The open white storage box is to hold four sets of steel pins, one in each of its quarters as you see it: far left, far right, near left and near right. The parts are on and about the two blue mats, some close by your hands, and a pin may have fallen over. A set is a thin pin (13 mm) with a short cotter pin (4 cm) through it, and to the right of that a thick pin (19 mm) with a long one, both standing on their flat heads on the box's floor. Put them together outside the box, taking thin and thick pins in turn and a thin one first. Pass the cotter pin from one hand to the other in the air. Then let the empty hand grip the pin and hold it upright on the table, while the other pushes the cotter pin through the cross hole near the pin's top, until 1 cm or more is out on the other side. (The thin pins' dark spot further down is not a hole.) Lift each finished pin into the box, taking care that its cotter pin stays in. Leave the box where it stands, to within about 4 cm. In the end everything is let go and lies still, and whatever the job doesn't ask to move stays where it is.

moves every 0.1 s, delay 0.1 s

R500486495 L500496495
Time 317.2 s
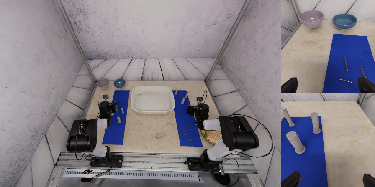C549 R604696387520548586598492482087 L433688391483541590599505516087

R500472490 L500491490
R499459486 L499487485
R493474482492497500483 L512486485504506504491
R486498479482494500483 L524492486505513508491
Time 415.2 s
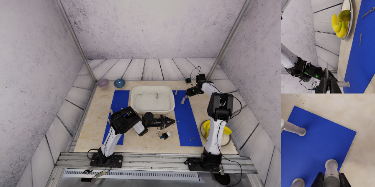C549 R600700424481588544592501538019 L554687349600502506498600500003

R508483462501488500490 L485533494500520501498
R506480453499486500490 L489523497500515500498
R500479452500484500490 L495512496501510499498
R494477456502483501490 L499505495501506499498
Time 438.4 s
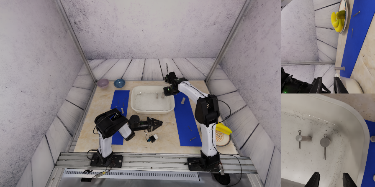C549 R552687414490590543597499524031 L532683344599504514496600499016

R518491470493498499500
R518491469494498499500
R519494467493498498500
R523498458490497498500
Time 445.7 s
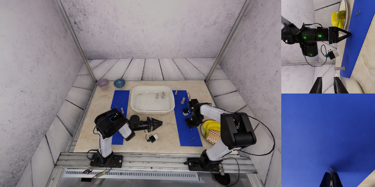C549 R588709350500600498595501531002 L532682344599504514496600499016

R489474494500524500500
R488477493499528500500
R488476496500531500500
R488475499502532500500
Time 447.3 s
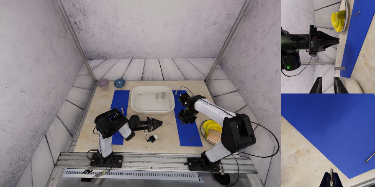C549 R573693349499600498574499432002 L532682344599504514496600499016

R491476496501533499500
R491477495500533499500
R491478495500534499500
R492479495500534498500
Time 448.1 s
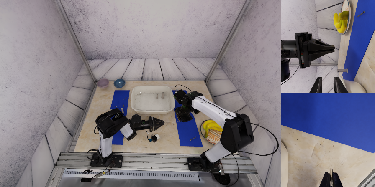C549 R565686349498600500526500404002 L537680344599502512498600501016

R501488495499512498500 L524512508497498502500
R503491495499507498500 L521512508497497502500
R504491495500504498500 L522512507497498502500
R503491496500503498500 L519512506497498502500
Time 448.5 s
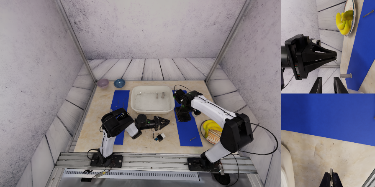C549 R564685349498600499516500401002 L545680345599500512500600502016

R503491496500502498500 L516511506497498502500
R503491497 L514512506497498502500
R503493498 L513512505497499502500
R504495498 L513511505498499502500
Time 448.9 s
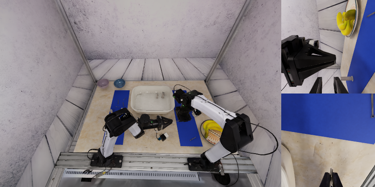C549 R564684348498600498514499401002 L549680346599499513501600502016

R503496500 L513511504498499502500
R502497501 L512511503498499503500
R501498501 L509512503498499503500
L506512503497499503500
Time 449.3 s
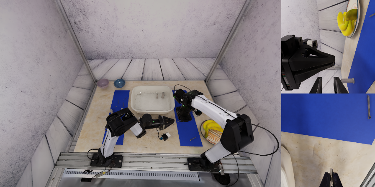C549 R565683348499600498514498401002 L552680346599498513501600502016

L504512503498499503500
L504512503498499503500
L504512503498499503500
L504511503498499503500
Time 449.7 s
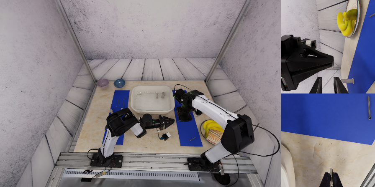C549 R565682348500600499514499401002 L552681346599499513501600502016

L503510502498499502500
L502506501
L501502500
hold
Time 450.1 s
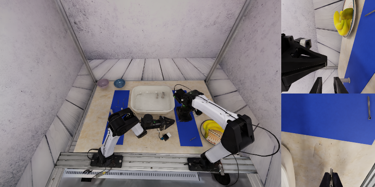C549 R565682348500600499514499401002 L553684347599502514498600500016

L500498500
L500498500
hold
L500498500
L500498500
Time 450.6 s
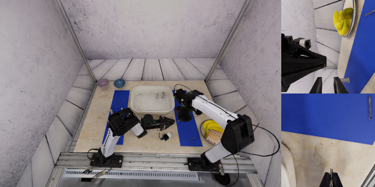C549 R565682348500600500514500401002 L553684347599502514498600499016

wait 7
L505498501
L509497502
L512498502
L510504501
L508510501498499503500
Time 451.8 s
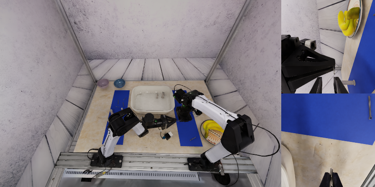C549 R565683348500600499514500401002 L556680348599498513502600502015

L507512502498499504500
L508511503498499504500
L506510503498499503500
L505510502498499503500
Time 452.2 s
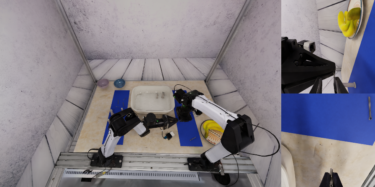C549 R565683348500600500514500401002 L558681348599498513501600501015

R498500499 L505509502498499503500
R498499499 L504509502498499503494
R497499499 L503509501498499503493
R497499499 L503508501499499502491
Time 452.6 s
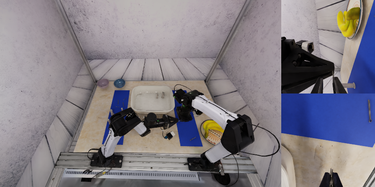C549 R566683348502600500514500401002 L559681348599499513500600501010

R497499499 L503506501499499502493
R497499499 L503504501
L500506500
R502499502 L499507501
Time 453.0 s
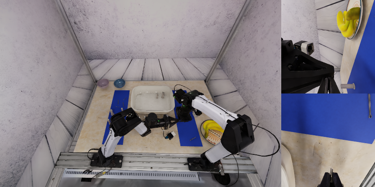C549 R565683348498600499514499401002 L560681348599500513500600501000

R502499502 L499506501
R502499502 L499506500
R502499502 L499506500
R502499502 L499506501
R502499502 L499506500
R502499502 L499505500
R502499502 L499505500
R501499501 L499505500
L499505500
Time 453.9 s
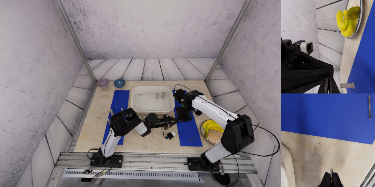C549 R565683348499600499514499401002 L560682348599500514500600501000

L499505499
L499505499
L499504499
L499505499
L499504499
L499504499
L499504499
L498501499
L498498500
L495498499
L494498498
L491497498
L489496498
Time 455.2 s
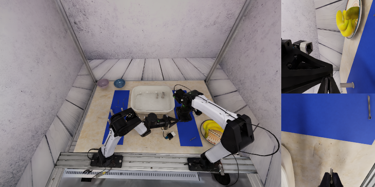C549 R565683348500600499514499401002 L559682348599500514500600500000

L488496499
L488496499
L493486500502501497500
R501504497 L497472502505501492500
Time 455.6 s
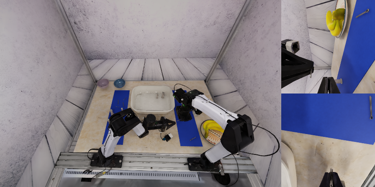C549 R565682349500600500514500401002 L555689347598510514491599494000

R501504497 L498467502507501490500
R501504497 L497468501507501489514
R500504497 L498469500507501489514
R500503497 L500466501508501488511
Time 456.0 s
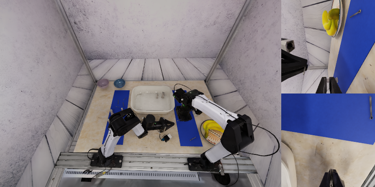C549 R565682348500600500514500401002 L554692347598513514488599493008

R500502498 L501465502508501488500
L502465502508501488500
L502466502508501489500
L502466502508501489500
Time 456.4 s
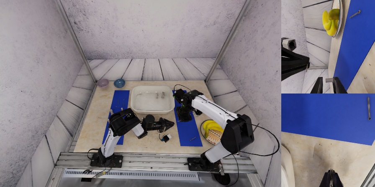C549 R565683348500600499514499401002 L553691346598512514489599493013

L502466502507501489500
L502468502507501489500
L502471502506501491500
L502475502505500492500
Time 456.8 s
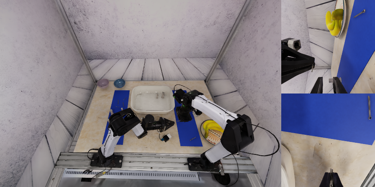C549 R565683348500600499514499401002 L553689347599508514493600496013

L502480501504500494500
L502485501503500496500
L502491501
L501497501
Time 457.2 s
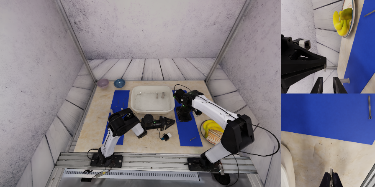C549 R565682348500600499514499401002 L554684347599502514498600500013

hold
L500503500
L500503500
L500503500
L500502500
L500502500
L500502500
L500502500
L500502500
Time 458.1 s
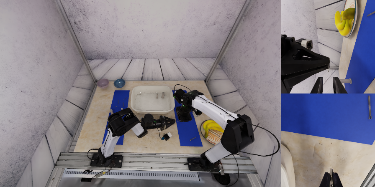C549 R565682348500600499514499401002 L554683347599501514499600500013

hold
hold
hold
hold
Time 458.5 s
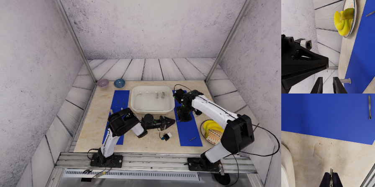C549 R565682348500600499514499401002 L554683347599501514498600500014

hold
L504499501
L508499502
L510499503
L511501502
L510505501
L510508500
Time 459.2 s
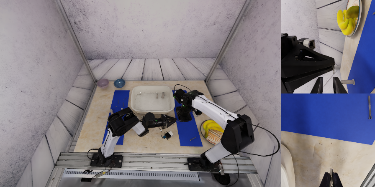C549 R565682348500600499514499401002 L556680349599499514500600501014

L508511499
L507513500498499502500
L506515500498499503500
L505515500497499503495
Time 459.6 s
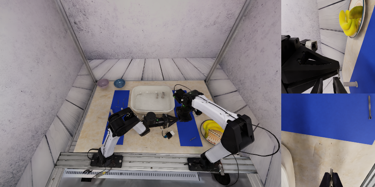C549 R565682348500600499514499401002 L558679349599498513501600502014

L504516500497499503495
L503517500497499503495
L503516500498499503500
L503516499498499503500
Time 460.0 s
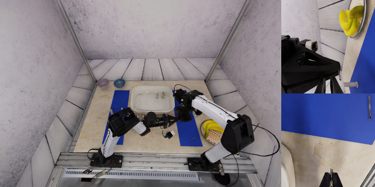C549 R565682348500600499514499401002 L559679349599499513501600502004

L502514499498500503500
L501508500
L500505500
L500505500499500501496
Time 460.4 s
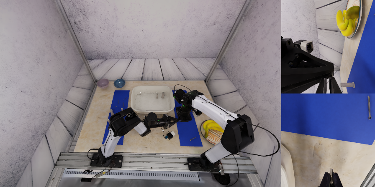C549 R565683348500600499514499401002 L559681349599500514500600501003

L500505500
L500503500
L500503500
L500503500
L500503500499500501505
L499503500
L499503500
L500503500
L499503500
L499503500
L499503500
L500503500
L500503500
L500502500
L499502500
L500502500
L500502500
L498501500
L497500499
L494500499
L491499498
L487500497
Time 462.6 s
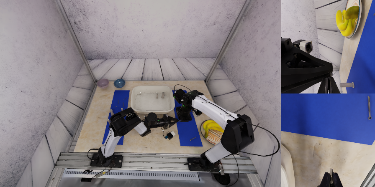C549 R565683348500600499514499401002 L559682349599500514499600501000

L485500496
L485500497
L487500498
L492489497503501496519
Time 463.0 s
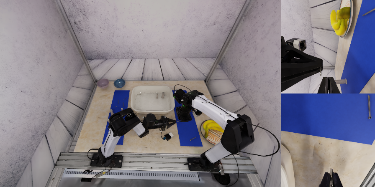C549 R565683348499600499514499401002 L556687348599507515494600497000

L496482496505501493519
L499480497505501492513
L501477498506501492500
L504476499506501491500
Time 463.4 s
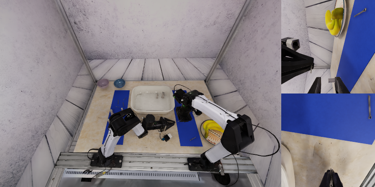C549 R565682348499600499514499401002 L554689347598510515491599495019

L507476500506501491500
L509476501506501491500
L512474502506501491500
L510472501506501491500
